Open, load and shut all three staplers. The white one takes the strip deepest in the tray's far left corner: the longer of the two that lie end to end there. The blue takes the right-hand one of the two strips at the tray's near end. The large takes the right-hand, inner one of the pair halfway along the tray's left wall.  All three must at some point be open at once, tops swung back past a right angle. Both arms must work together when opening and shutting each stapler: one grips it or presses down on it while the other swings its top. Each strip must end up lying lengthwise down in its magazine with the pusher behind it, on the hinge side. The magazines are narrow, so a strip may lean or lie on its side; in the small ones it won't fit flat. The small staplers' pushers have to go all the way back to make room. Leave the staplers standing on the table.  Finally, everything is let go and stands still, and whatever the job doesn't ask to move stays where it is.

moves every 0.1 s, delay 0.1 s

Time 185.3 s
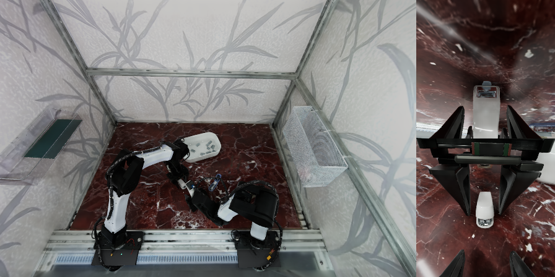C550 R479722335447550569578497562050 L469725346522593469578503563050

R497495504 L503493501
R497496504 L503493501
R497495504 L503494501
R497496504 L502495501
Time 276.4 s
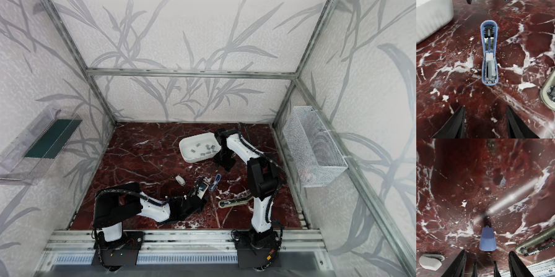C550 R521706359495599489578496438047 L498722333549556567578506438048

L512495506503501493500
L510494506502501493500
L509495505502500494500
L509495505502500494500
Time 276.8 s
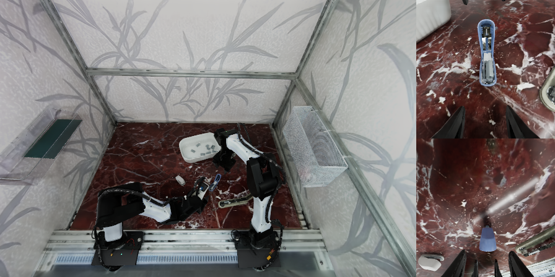C550 R520707359496599488578496438047 L499722333550556566577506437048

L508495505502500494500
L509495505502500494500
L509495505502500494500
L509495505502500494500
L508495505502500494500
L509495505502500494500
L508494505502500494500
L508493505502500494500
L508493505502500494500
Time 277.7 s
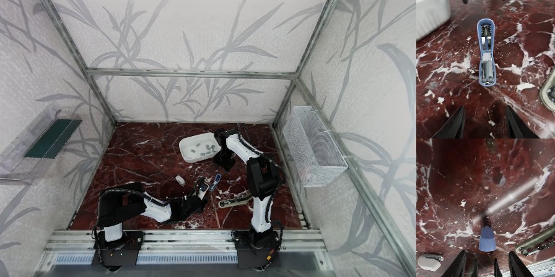C550 R520707358496599488578496438047 L499723333550555566577506437048

L507494505502500495500
L507494505502500495500
L507494505502500495500
L507494505502500495500
L507494505502500495500
L507494505502500495500
L507494505502500494500
L506494504501500495500
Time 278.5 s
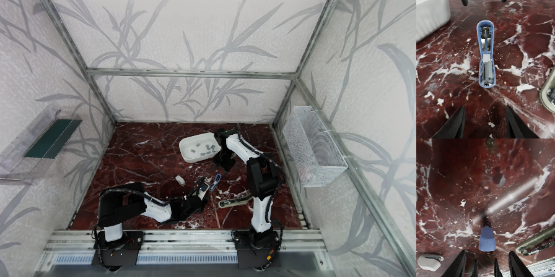C550 R520707358496599488578496438047 L499722333551555567577505437048

L506494503501500496500
L505494501501500496500
L505494501501500496500
L505495501501500497500
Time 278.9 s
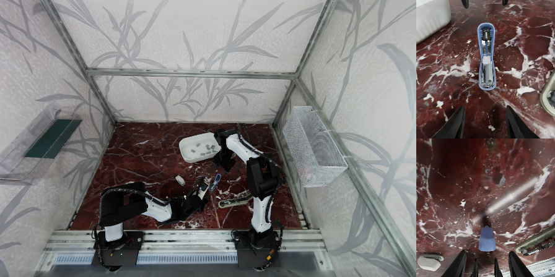C550 R520707358496599488578496438047 L500722334551554567577505437048

L504495501501500497500
L504496501
L504496501
R502504502500499500495 L506500505
R504509505500499500495 L509504508
R506513507500499500490 L511507511
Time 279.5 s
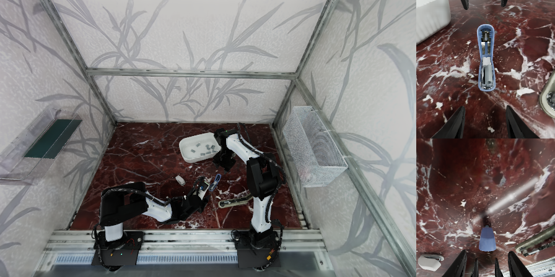C550 R520707359496599488578495438045 L500723334552553567578504437048

R508515510501499501490 L512506512500501497500
R507517508501499501490 L512504511501501496500
R506518505501499501490 L512502510501501496500
R504519500500498500490 L511501507501501496500
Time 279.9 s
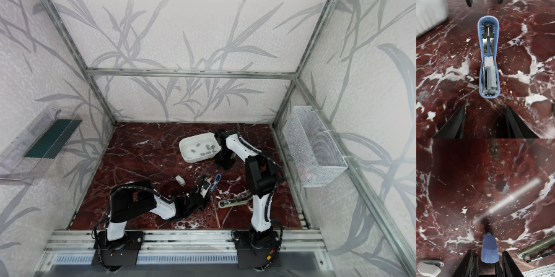C550 R521710361496599488578496438031 L502727338551554567578504437048

R504515499500498500490 L508500504501501497500
R503513499500499500490 L506502504
R503513500500499500490 L505504504
R503514499500499500493 L506505506
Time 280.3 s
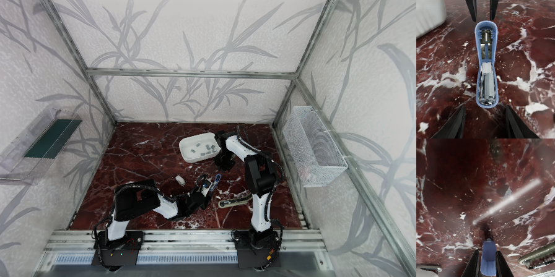C550 R521713361496599488579496438016 L505727339553552568578503437048

R504516498 L504507505
R504515497 L503509505
R503512498 L501508502
R503509499 L500508501
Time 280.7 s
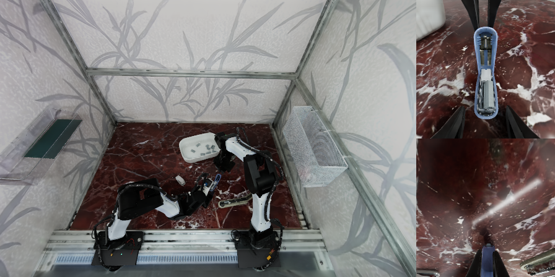C550 R521716360496599488579496438011 L507727341553550568578502437048

R503507499 L498508499
R504506498 L498508499
R504506498 L498508499
R503505498 L498508499
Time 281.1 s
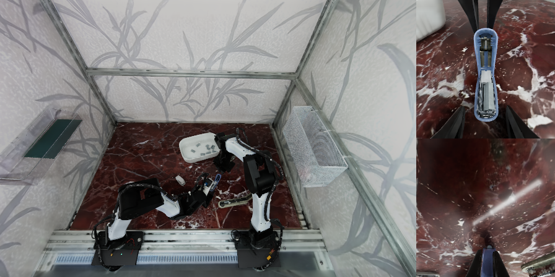C550 R521717361495599488579496438011 L507727342553550568578502437048

R502504498 L498508499
R503504498 L498508499
R503504498 L497508499
R503504498 L497508499498500502500
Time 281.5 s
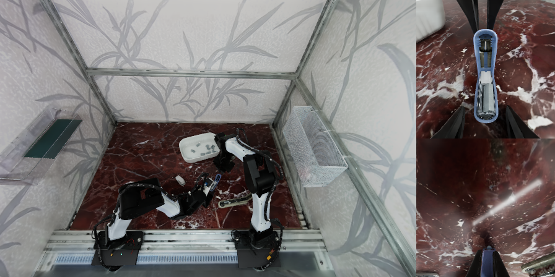C550 R521717361495599488579496438011 L507727342554549569578502437048

R503504498 L497508498498500503500
R503504498 L497508498498500503500
R503503498 L497508498498500503500
R502502499 L496508498498500503500
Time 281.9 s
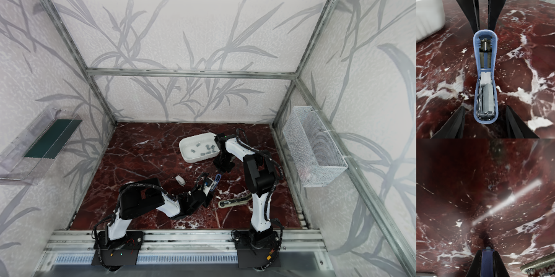C550 R521718360496599488579496439011 L507727342554549569578502437048

L496508498498500503500
L496508498498500503500
L496508498498500503500
L496508498498500503500
L496508498498500503500
L496508498498500503500
L496508498498500502500
L496508498498500502495
L496508498498500503495
L496508497498501503490
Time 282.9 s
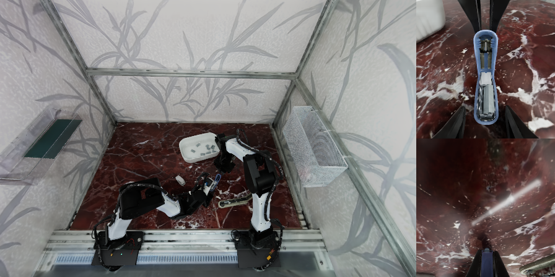C550 R522718360496599488579496439011 L507727342554549569578502438045

L497508497498501503490
L497508496498501502490
L498508495498501502490
L498508495498502502490
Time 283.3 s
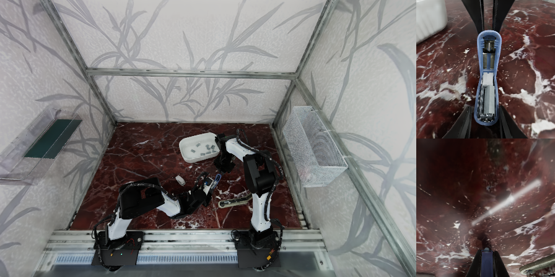C550 R522718360496599488579496439011 L507727343553549569579502438031

L499507494498502502490
L499508494498502502495
L499508494498502502495
R498499495500507500500 L499508494498502502495
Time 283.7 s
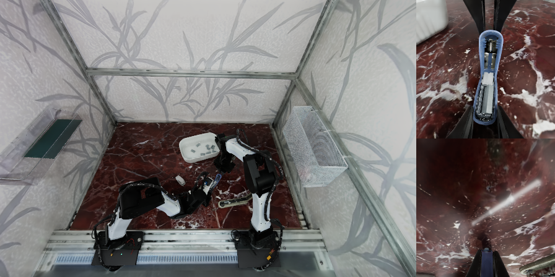C550 R522718360496599488579496439011 L507727343553549569579503439028

R496498490500513500500 L499508494498502502505
R492496486500513500500 L499508494498502502500
R487491488502509501500 L499508494498502502500
R483485490501505504500 L499508494498502502500
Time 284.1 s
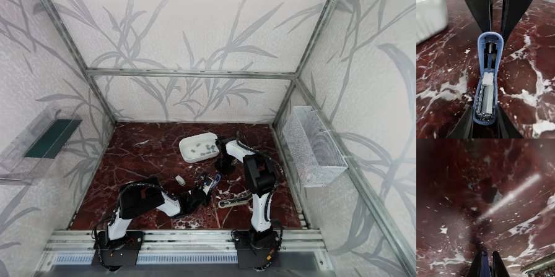C550 R522721357496599485574493433011 L507727343553549569579503438028

R481483490498503506500 L499508494498502502500
R482483489496503508500 L499508494498502502500
R483481487494502509500 L499507494498502502500
R481480487494502509500 L499508494498502502500
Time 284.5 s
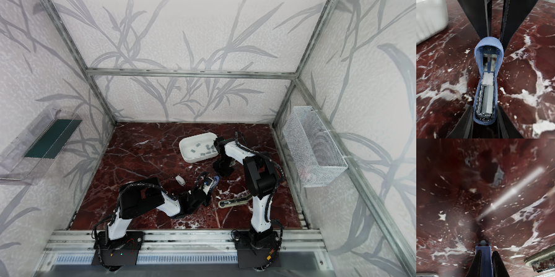C550 R519719354492598483572494431011 L507727343553549569579503438028

R480480486493501510500 L499508494498502502500
R479481485494501509500 L499508494498502502500
R478482484494501508500 L499508494498502502500
R478485484495501508500 L499507494498502502500
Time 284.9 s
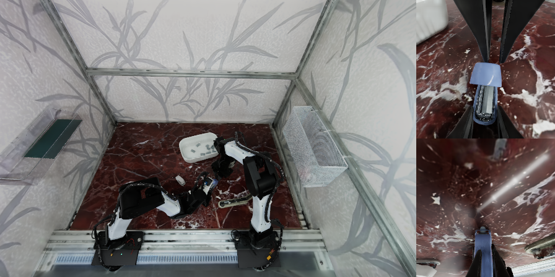C550 R515717350485596476572494431011 L507727343553549569579503438028

R479487485495501507500 L499508494498502502500
R483492486497501506500 L499508494498502502500
R487497485498501504500 L499508494498502502500
R492502486 L499507494498502502500
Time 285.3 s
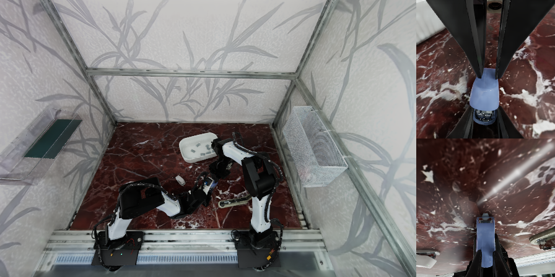C550 R511717347480594472572495431011 L507727343553549569579503438028

R494502491 L499508494498502502500
R495501496 L499508494498502502500
R496501496 L499508494498502502500
R496504496 L499508494498502502500
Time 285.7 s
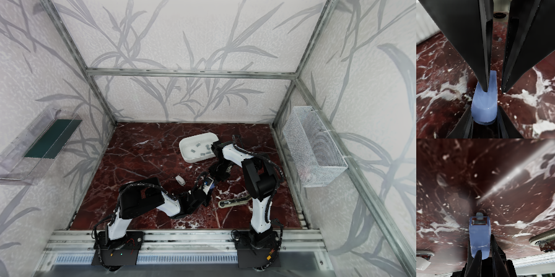C550 R511718345479594472572496431011 L507727343553549569579503438028

R496506497 L499508494498502502500
R497509497 L499508494498502502500
R497512497 L499508494498502502500
R497512497 L499508494498502502500
